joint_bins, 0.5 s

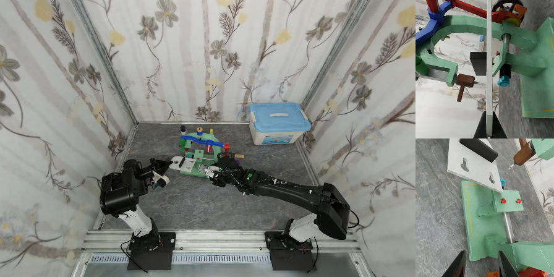R joints 56 87 60 -13 9 -30, 264 41 174, 55 55 -63, 83 -30 47, 34. L joints 21 100 26 66 83 85, 322 249 149, 46 -89 -3, -21 -8 -97, 4. Camera -126 60 897, 63 0 -78, 0 -100 0

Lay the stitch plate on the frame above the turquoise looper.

120 138 144 116 107 145 91 131 151 143 153 134 137 0
